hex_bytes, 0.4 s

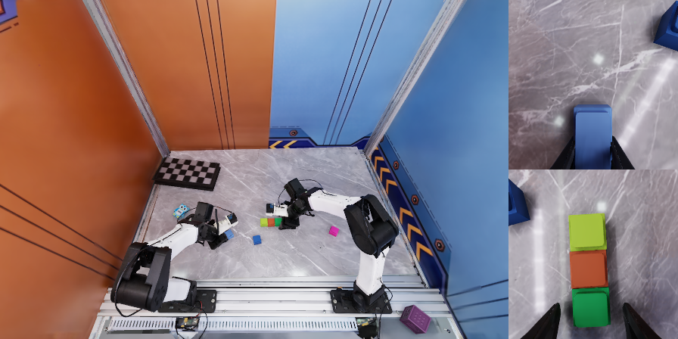R 110 878 426, -44 90 1, 4 0 100, 61. L -138 881 357, 40 89 23, 53 -2 -85, 31. Camera 900, -1 77 64, 100 1 0

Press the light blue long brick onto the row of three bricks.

7827F874E7FA8037FB58384980976E7FD7FA808CB8
